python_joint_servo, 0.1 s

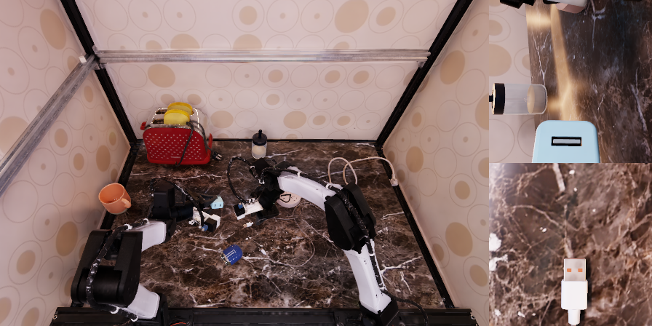R joints 38 129 103 -59 -20 -76, 325 15 40, -15 31 -94, 91 42 -1, 35. L joints -3 87 32 22 46 102, 347 168 111, 54 -75 -38, -41 16 -90, 27. Camera -124 62 885, 64 0 -77, 0 -100 1
right.servo_j([0.659, 2.258, 1.805, -1.037, -0.345, -1.331])
right.gripper.move(0.035)
left.servo_j([-0.048, 1.526, 0.551, 0.391, 0.810, 1.783])
left.gripper.move(0.027)

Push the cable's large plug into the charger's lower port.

right.servo_j([0.666, 2.261, 1.808, -1.030, -0.333, -1.317])
left.servo_j([-0.039, 1.515, 0.555, 0.431, 0.854, 1.775])
left.gripper.move(0.000)
